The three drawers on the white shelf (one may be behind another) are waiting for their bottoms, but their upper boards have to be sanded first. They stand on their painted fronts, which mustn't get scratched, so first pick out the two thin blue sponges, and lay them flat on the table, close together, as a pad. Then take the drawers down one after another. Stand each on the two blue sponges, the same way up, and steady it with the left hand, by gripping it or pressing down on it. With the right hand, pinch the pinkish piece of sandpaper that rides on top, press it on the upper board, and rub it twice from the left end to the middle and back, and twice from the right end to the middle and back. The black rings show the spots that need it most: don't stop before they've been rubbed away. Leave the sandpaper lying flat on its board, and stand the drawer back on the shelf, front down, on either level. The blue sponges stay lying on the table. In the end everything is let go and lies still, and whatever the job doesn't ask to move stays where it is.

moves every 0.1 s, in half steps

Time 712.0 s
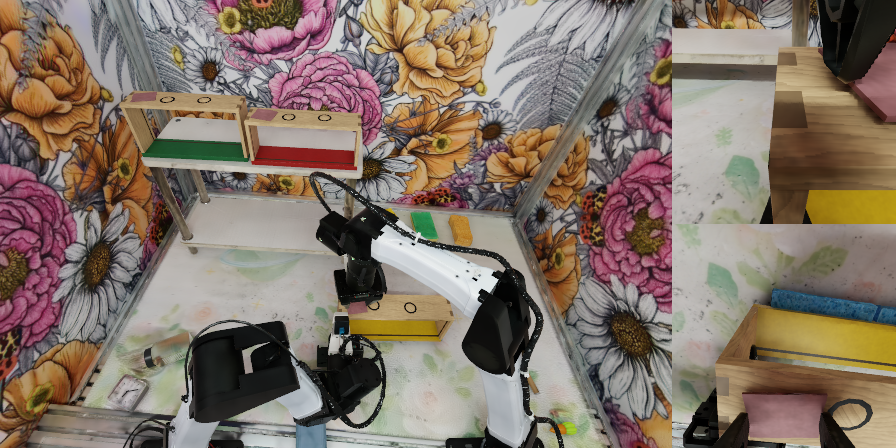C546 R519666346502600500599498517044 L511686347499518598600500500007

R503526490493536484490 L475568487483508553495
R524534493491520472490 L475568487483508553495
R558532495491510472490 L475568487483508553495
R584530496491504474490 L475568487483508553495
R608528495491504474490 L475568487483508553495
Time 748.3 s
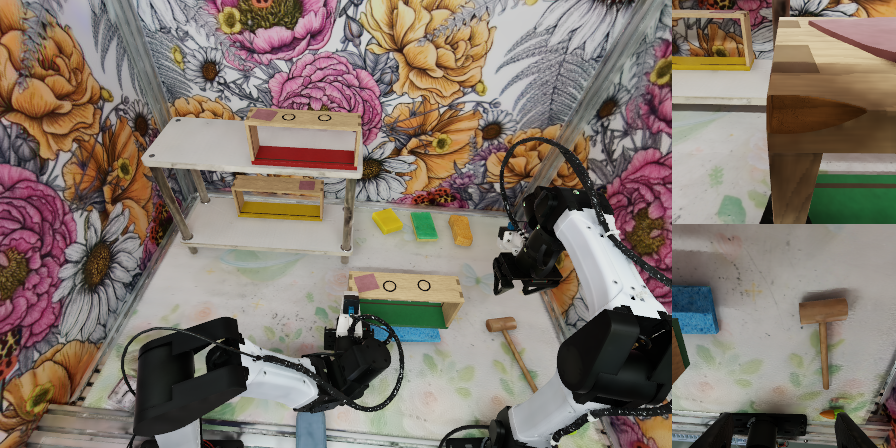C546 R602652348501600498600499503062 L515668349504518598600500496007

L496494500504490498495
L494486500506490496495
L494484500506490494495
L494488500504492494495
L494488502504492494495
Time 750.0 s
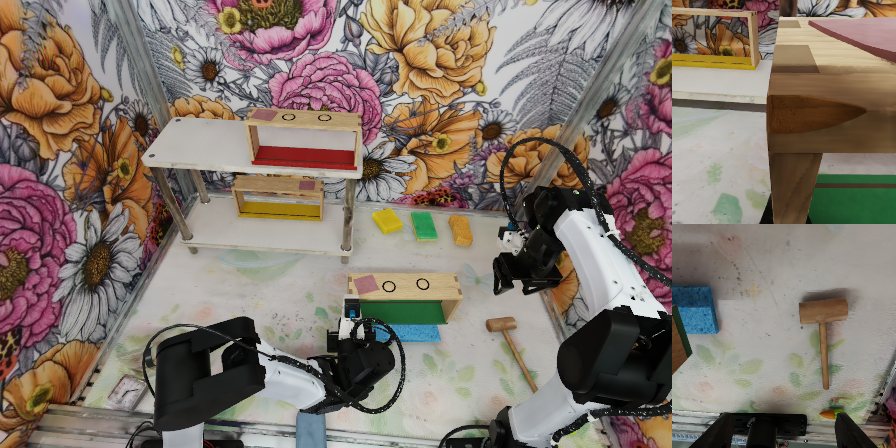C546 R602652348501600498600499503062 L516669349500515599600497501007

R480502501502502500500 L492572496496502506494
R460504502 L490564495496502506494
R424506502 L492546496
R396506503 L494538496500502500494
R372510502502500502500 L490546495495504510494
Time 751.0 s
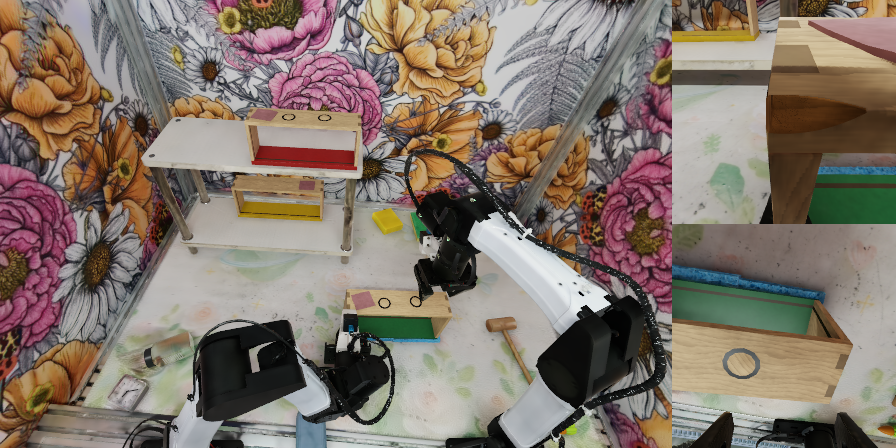C546 R558656347502600498598498519062 L514685349499518598600502500007

R352516511500498500500 L471582481477514553494
R356514509500496502500 L471578481479514553495
R374512508500498502500 L471576483479514553494
R388512504498498500500 L471576483479514553494
R414510502498498498500 L471576483479514553495
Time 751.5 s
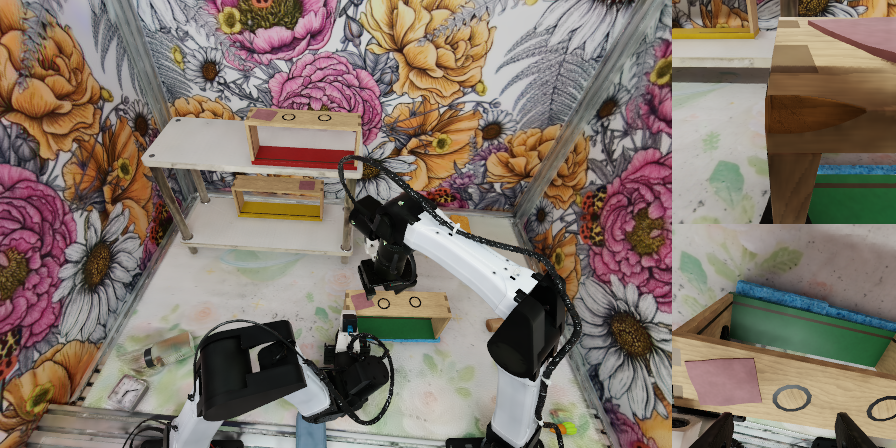C546 R531658349501600500596499526062 L514685349500518598600502500007

R430510500496498498500 L471576483479514553495
R456510496 L471572483481514553495
R472508497496500498500 L473568483481512553494
R486506495 L473566485481512553495
R492506494 L473566485481510555495
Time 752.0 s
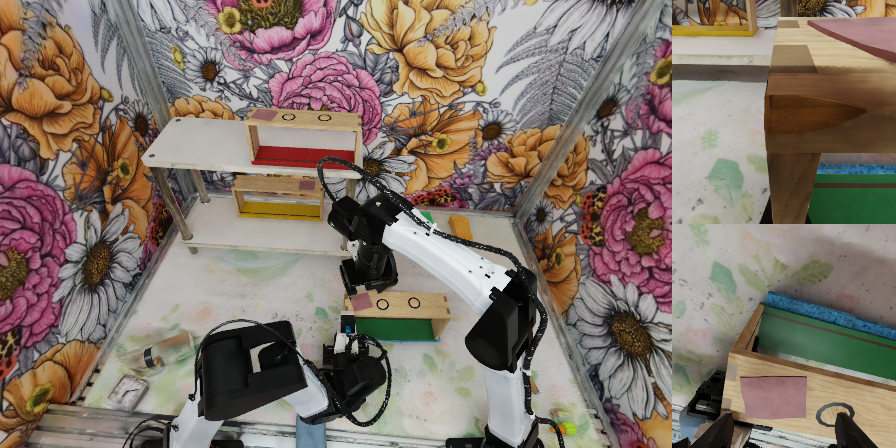C546 R523659349500600500596500528062 L514686349501518598600500499007

R494506494 L473566485481510555495
R494506496 L473566485481510555495
R494508496 L473566485481510555495
R494508496 L473566485481510555495
R496508496 L473566485481510555495
R498504496 L473566485481510555495
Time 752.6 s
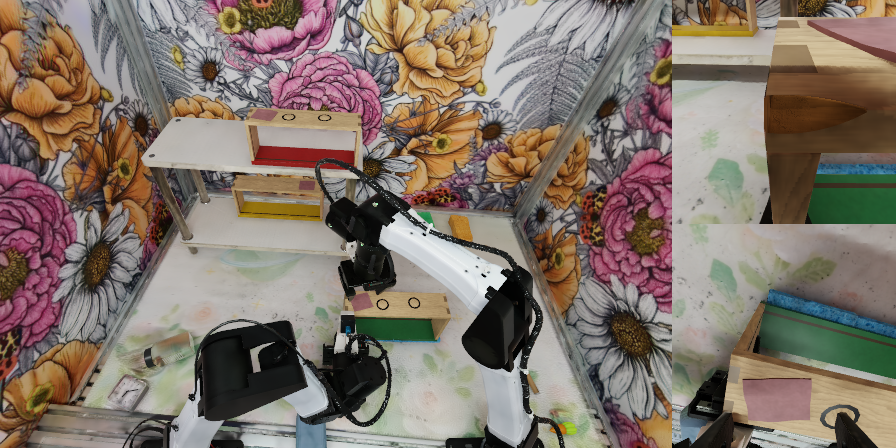C546 R523660349501600499596499528062 L514686349501518598600500499007

L473566485481510555495
L473566485481510555495
L473566485481510555495
L473566485481510555495
L473566485481510555495
R496500498502496500500 L473566485481510555495
R492502498504492500500 L473566485481510555495
R492508496504490500500 L473566485481510555495
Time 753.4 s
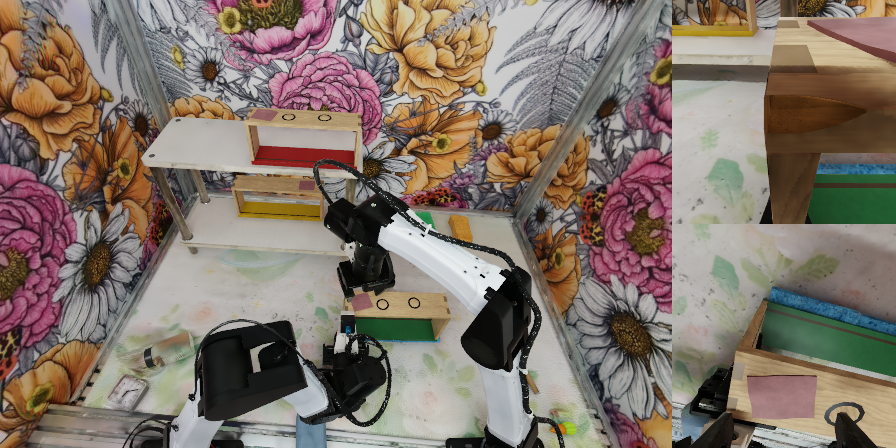C546 R522660348501600499596499529062 L514686349501518598600500499007

R494514498504492500500 L473566485481510555495
R500516500504494498500 L473566485481510555495
R504514502504496498500 L473566485481510555495
R504510504504496500500 L473566485481510555495
R504508504506496500500 L473566485481510555495
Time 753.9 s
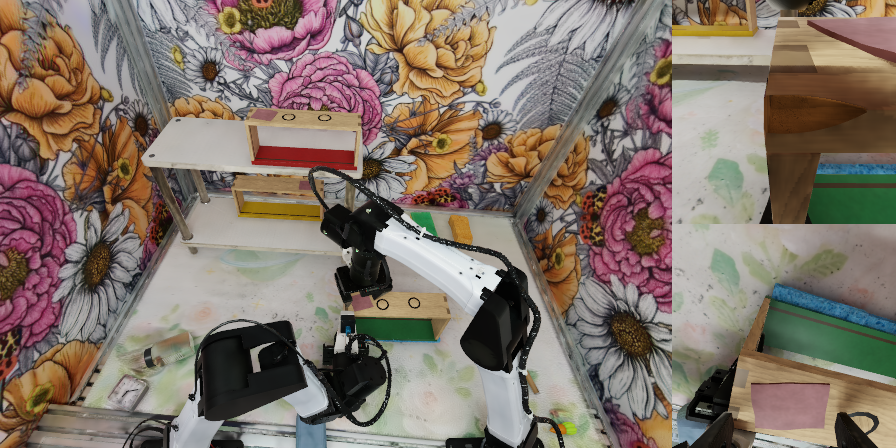C546 R521663347502600497595498530062 L514686349501518598600500499007

R504506506506496500495 L473566485481510555495
R504502506506496502495 L473566485481510555495
R504498506506496502494 L473566485481510555495
R504496504506496502500 L473566485481510555495
R506494504506496502500 L473566485481510555495
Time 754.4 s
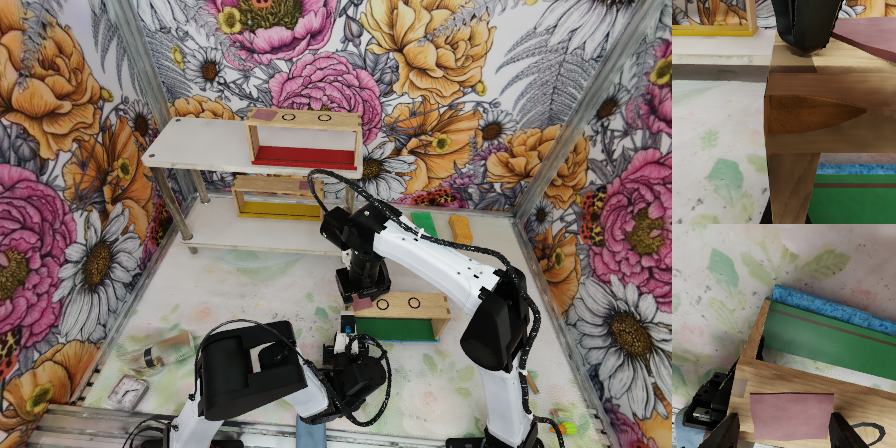C546 R521664347502600497595498530055 L514686349501518598600500499007

R506494504506496500500 L473566485481510555495
R506494504506496500500 L473566485481510553495
R506494504506496500500 L473566485481510555495
R506494504 L473566485481510555495
R506494504 L473566485481510555495
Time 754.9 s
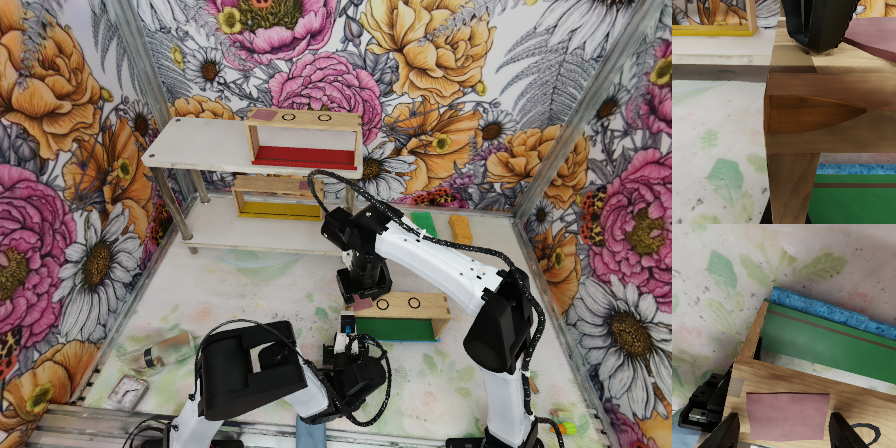C546 R521664347502600499595498531055 L514686349501518598600500499007

R502494502 L473566485481510555495
R500496500 L473566485481510555495
R498496500 L473566485481510555495
L473566485481510555495
L473566485481510555495
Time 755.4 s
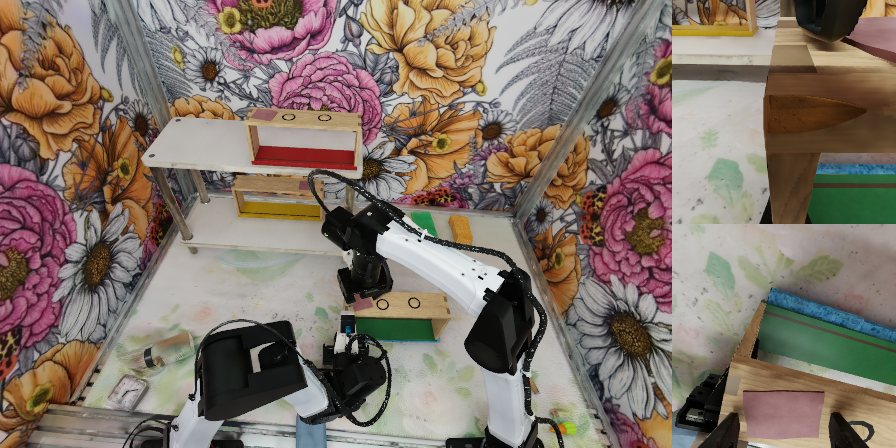C546 R522664347503600500595497532055 L514686349501518598600500499007

L473566485481510555495
R498498500498500502478 L473566485481510555495
R498500500498500502478 L473566485481510555495
R498498500498500502489 L473566485481510555495
R498500500498500502491 L473566485481510555495
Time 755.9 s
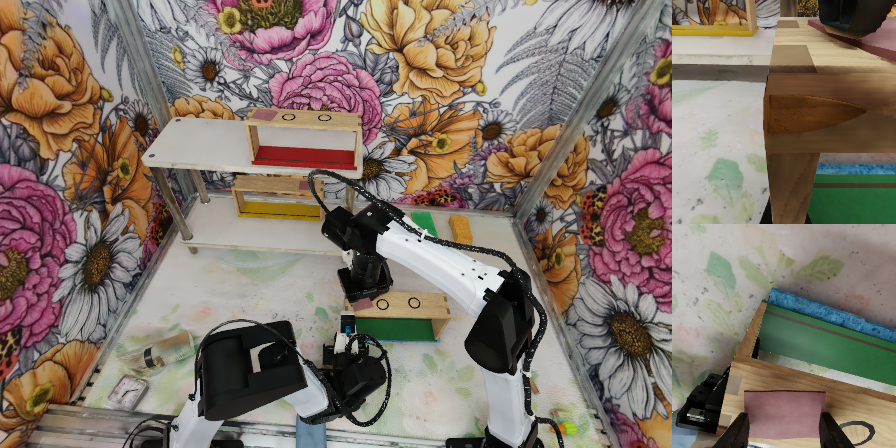C546 R522664347503600500595497532044 L514686349501518598600500499007

R498500500500502502491 L473566485481510555495
R498500498500500502491 L473566485481510555495
L473566485481510555495
L473566485481510555495
L473566485481510555495
L473566485481510555495
L473566485481510555495
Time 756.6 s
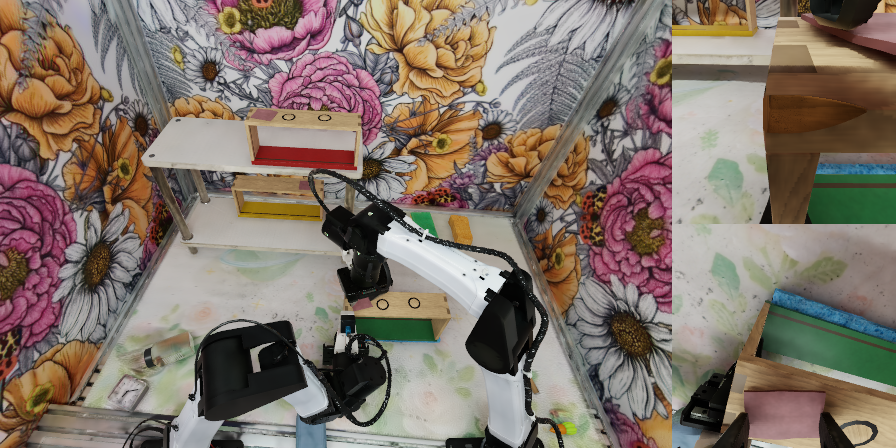C546 R521663347501600500595499532044 L514686349501518598600500499007

L473566485481510555495
L473566485481510555495
L473566485481510555495
L473566485481510555495
R498506496498544496490 L473566485481510555495
R496514492496586494490 L473566485481510555495
R511522489495572482490 L473566485481510555495
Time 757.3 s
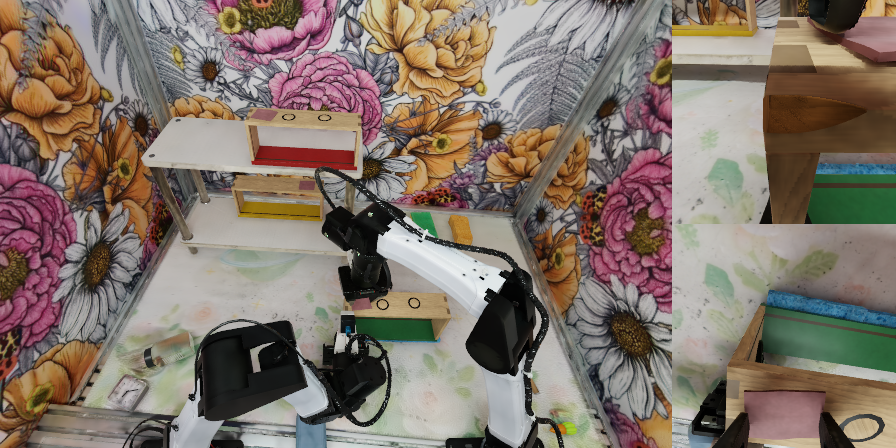C546 R521663347502600500599498514044 L514686349501518598600500499007

R527528489493538472490 L473566485481510555495
R550528491491514472490 L473566485481510555495
R570528494491504474490 L473566485481510555495
R592528491491504474490 L473566485481510555495
R614526488488504471490 L473566485481510555495
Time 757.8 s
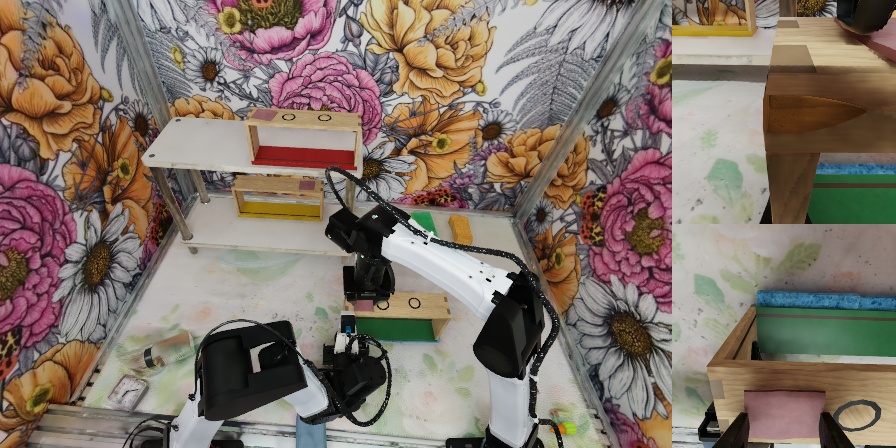C546 R525663346502600501600498504044 L514686349501518598600501499007

R626526488486502469490 L473566485481510553495
R622524490486500469490 L471566485483510553495
R626526488484500469490 L469566484483508553495
R622524490485498471490 L469568484483508553495
R614524488487498477490 L467568484483508553495
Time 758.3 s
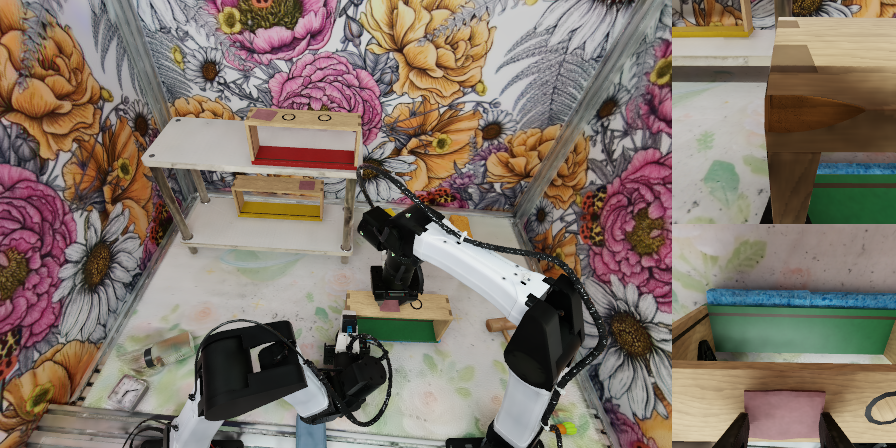C546 R539663346502600500600498502044 L515686349502518598600501497007

R608522489487500481490 L467568484483506553495
R540520496492498500490 L465568484483506553495
R472516503495498522490 L465568486483506553495
R442518503497496518490 L465568486483506553495
R430518504495498516490 L465566484483506553495
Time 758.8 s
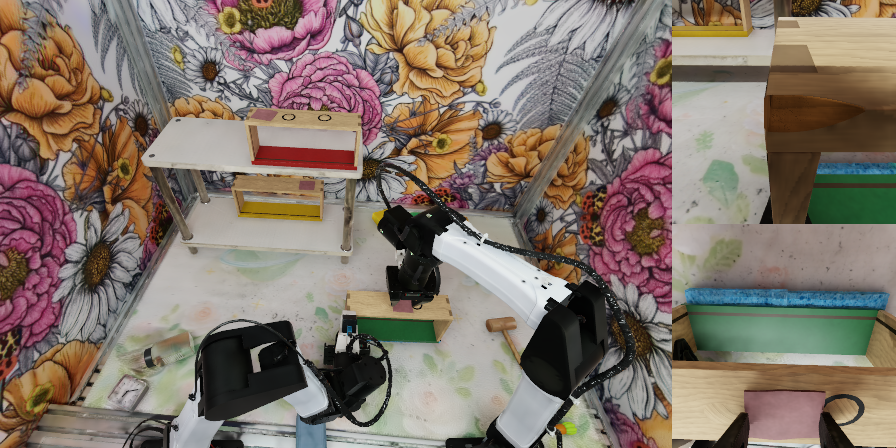C546 R545664346499600499600501502044 L515686349503518598600501497007

R424520504495500512490 L465566486483506553495
R416520502495500510490 L465566486483506555495
R416522504494500508490 L467566486483506555495
R416522504494500508490 L467564486483506555495
R416522504494500508490 L467564486483506555495
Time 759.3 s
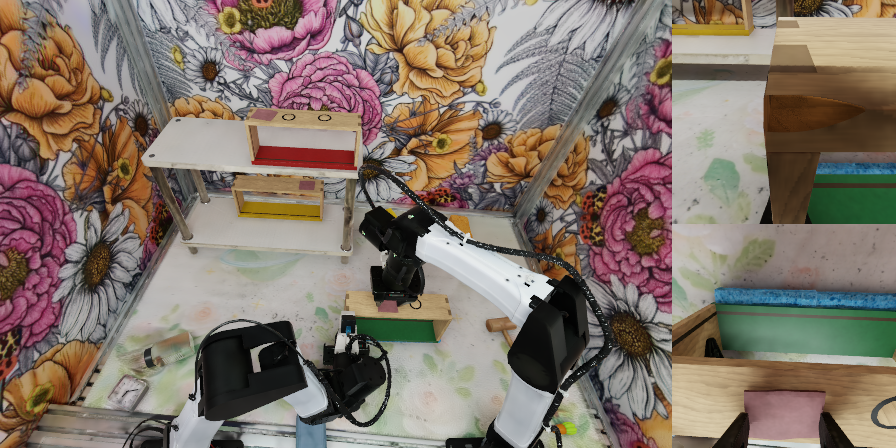C546 R536663346498600500600502503044 L515686348502518598600500497007

R416524504494500508490 L469564486483508555495
R414524502494502508490 L469564486483508555495
R414526502494502506490 L469564486483508555495
R414528502492502506490 L469564486483508555495
R416530500492502506490 L469564486483508555495
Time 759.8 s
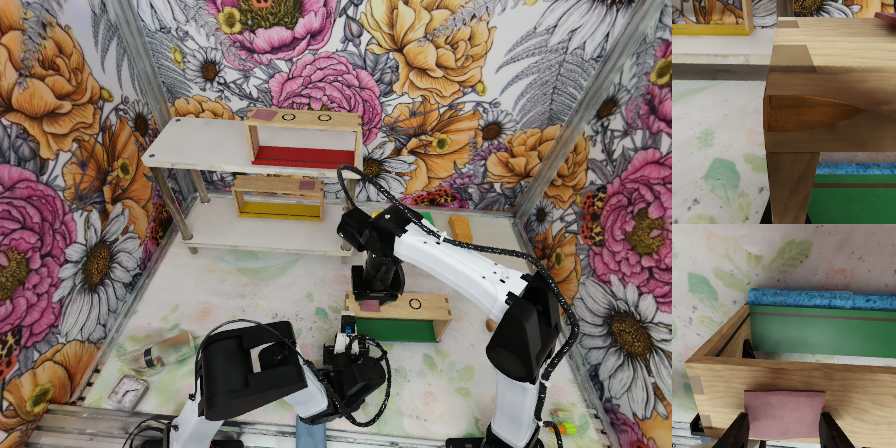C546 R526663346498600500600502503044 L515686348502518598600500498007

R424528502494502500490 L469564486483508555495
R418528502496500498490 L469564486483508555495
R480528497493500478490 L469564486483508555495
R552526491490502458490 L469564486483508555495
R582528492488504465490 L469564486483508555495
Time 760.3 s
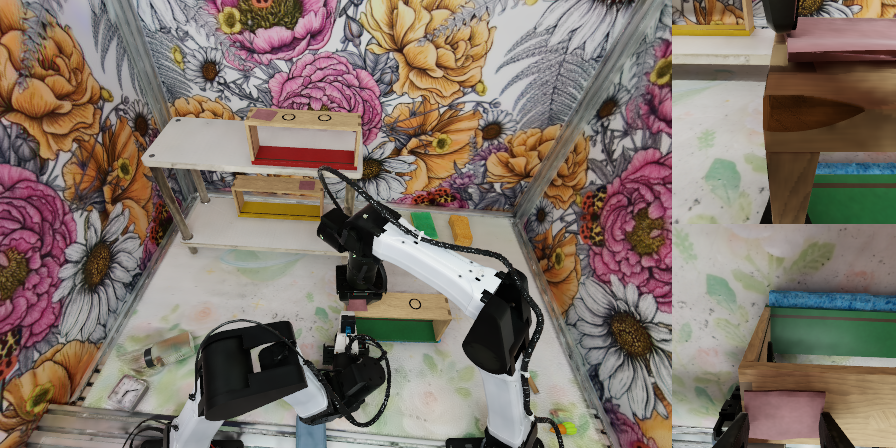C546 R519664346501600500600499504044 L515686348502518598600500498007

R596528493488502467490 L469564486483508555495
R608526491488502471490 L469564486483508555495
R622526490486502469490 L469566486483506555495
R622524490486500471490 L467566486483506555495
R618524490486500471490 L467564486483506555495
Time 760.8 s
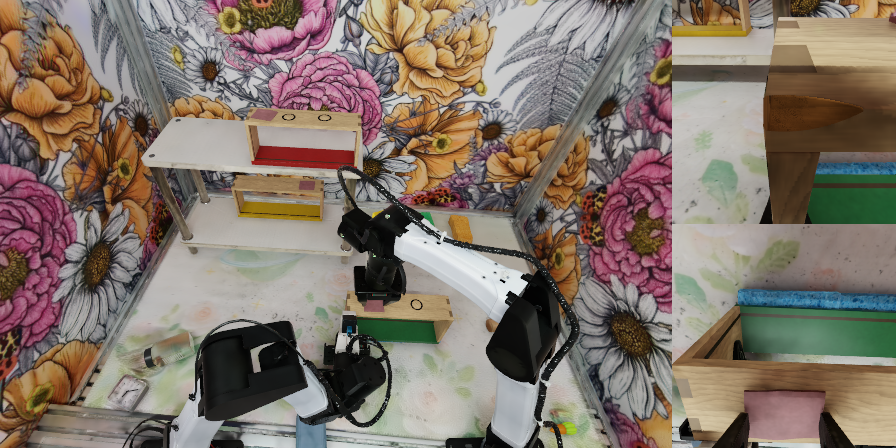C546 R530663346502600500600498503044 L515686348503518598600501496007

R620524490486498471490 L465566486483504553495
R618522490487498473490 L463566486483504553495
R610522488487498479490 L463566486483504553495
R604520489489500483490 L463566486483504553495
R538518498492498504490 L463566486483504555495
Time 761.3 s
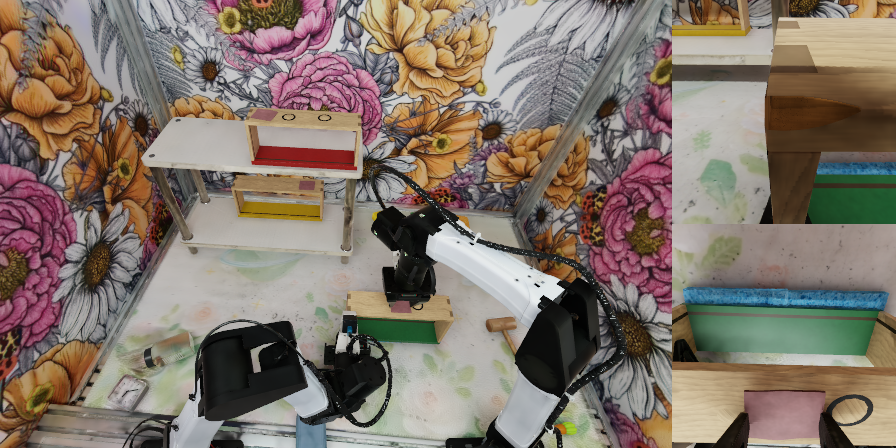C546 R545664346502600499600498502044 L516686348504519598600500496007

R470516506497498522490 L463566486483504555495
R438516505497498520490 L461566486483504555495
R428518506497498516490 L463566486483504555495
R422520506497500512490 L463566486483504555495
R412520504497498510490 L463566486483504555495
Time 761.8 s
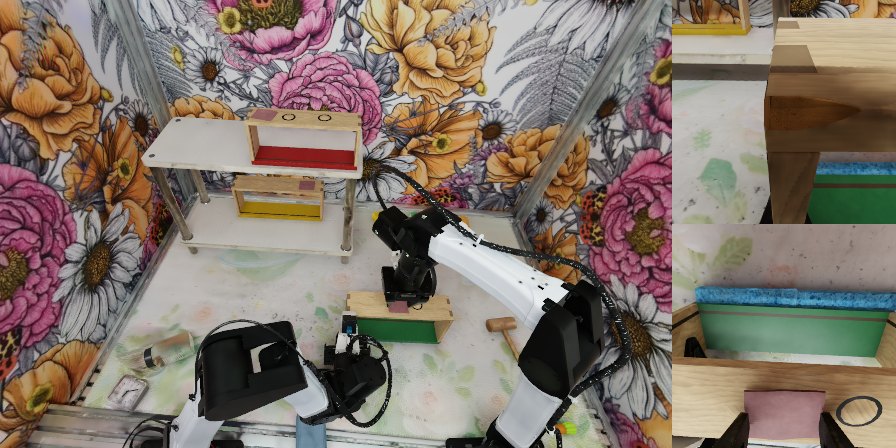C546 R541664346498600499600502502044 L515686348503519598600500497007

R414520506495500510490 L463564486483504555495
R416522506494500508490 L463564486483506555495
R416522506494502508490 L463564488483506555495
R416524504494502508490 L465564488483506555495
R416524504494502508490 L465564488483506555495
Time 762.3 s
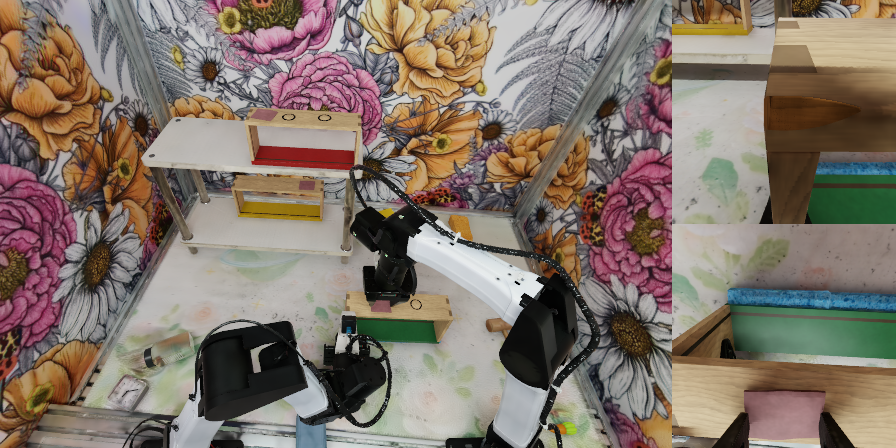C546 R532663346498600500600502503044 L515686348503518598600500497007

R416526502494502508490 L465564488483506555495
R414526502494502506490 L465564488483506555495
R416528502494502506490 L465564488483506555495
R416528502494500502490 L467564486483506555495
R418528504494500500490 L467564488483506555495
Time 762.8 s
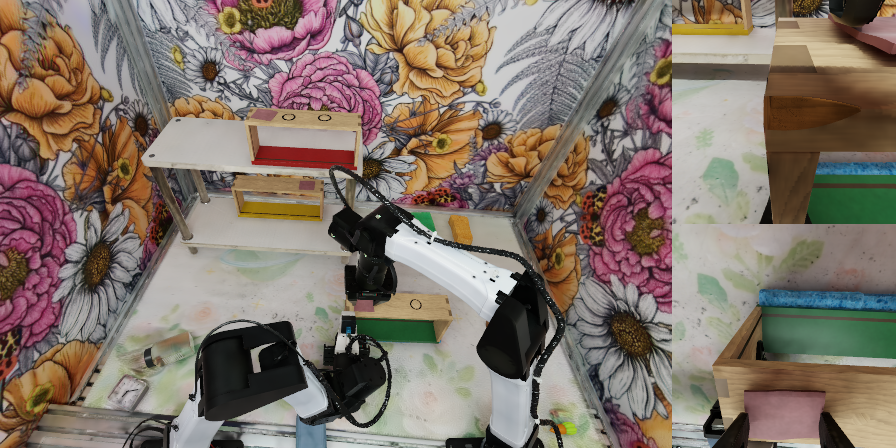C546 R522664346499600500600501503044 L515686348503518598600500497007

R456512504498500496490 L467564488483506555495
R502498502500504492490 L467564488483506555495
R516498501500504492490 L467564488483506555495
R512500501500504494490 L467564488483506555495
R510500499500502494490 L467564488483506555495
R510500499500502494490 L467564488483506555495
R510500499500504494490 L467564488483506555495
R510500499500502494490 L467564488483506555495
R510500499500502494490 L467564488483506555495
R510500499500502494490 L467564488483506555495
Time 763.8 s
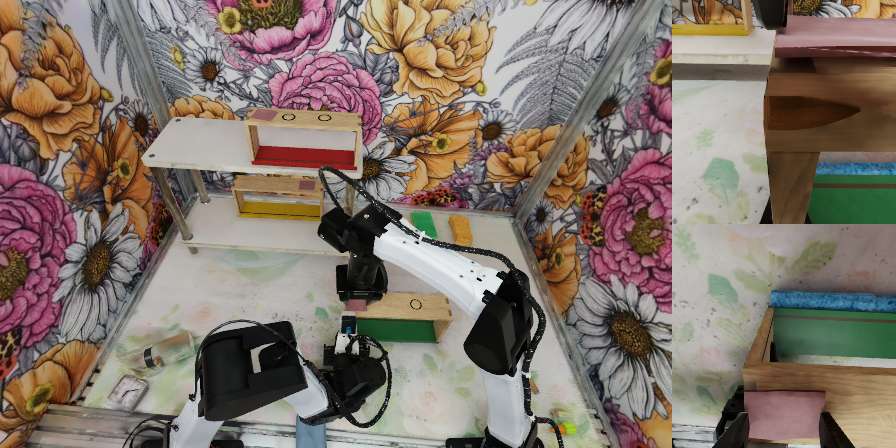C546 R519663346500600500600500504044 L515686348503518598600500497007

R506500500 L467564488483506555495
L467564488483506555495
R494500504 L467564488483506555495
R492500504 L467564488483506555495
R494502502 L467564488483506555495
